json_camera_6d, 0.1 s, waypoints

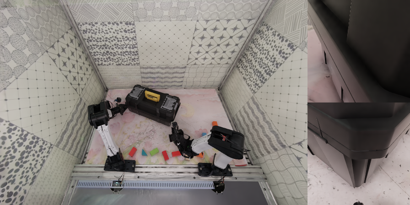R 141 200 901, -20 -43 88, 97 -24 11, 0. L -224 28 1048, 81 -34 48, 59 55 -59, 0. Camera 895, -2 -61 -79
{"right": {"position": [0.141, 0.200, 0.901], "rotation": [-0.163, -0.871, -0.463, 0.966, -0.237, 0.106], "gripper": 0.000}, "left": {"position": [-0.224, 0.028, 1.048], "rotation": [0.066, -0.758, -0.649, 0.589, 0.555, -0.588], "gripper": 0.000}}

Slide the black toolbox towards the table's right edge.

{"right": {"position": [0.103, 0.173, 0.918], "rotation": [-0.104, -0.827, -0.553, 0.968, -0.211, 0.134], "gripper": 0.000}, "left": {"position": [-0.196, 0.042, 1.031], "rotation": [0.063, -0.736, -0.674, 0.517, 0.601, -0.610], "gripper": 0.000}}
